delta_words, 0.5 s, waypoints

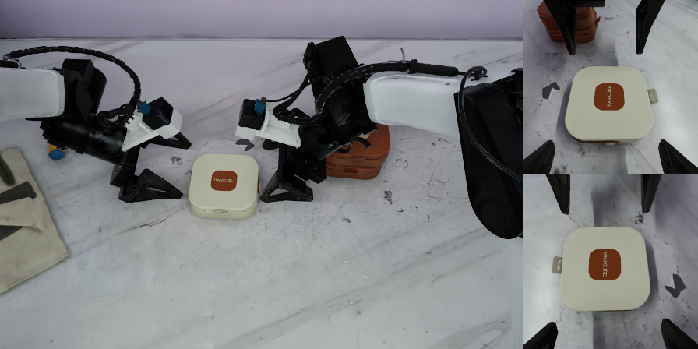R 8 670 504, -66 75 2, 5 2 100, 94. L -133 669 508, 84 53 -4, -4 0 -100, 92. Camera 724, -1 80 59, 100 1 0

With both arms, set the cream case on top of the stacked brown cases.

R left 2 down 18 near 3 tipaway 0 close 1 L down 19 near 1 tipaway 0 open 1
